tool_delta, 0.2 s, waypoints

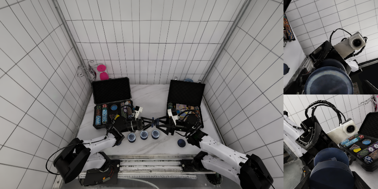R 103 633 305, -99 1 15, 15 35 92, 57. L 64 633 309, 99 -9 14, -5 -95 -31, 93. Camera 892, 0 77 64, 100 0 0

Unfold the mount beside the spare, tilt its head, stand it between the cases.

R500500500500500500459 L503501501500501502500
